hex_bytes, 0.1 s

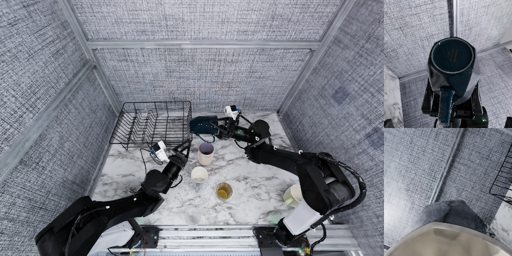R 80 493 425, -96 -15 23, -5 92 39, 81. L -18 523 342, 52 -24 82, 7 -95 -32, 95. Camera 795, 0 77 64, 100 0 0

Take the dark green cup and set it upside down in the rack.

80080080080080080095A7FF7F588181F7E0805000
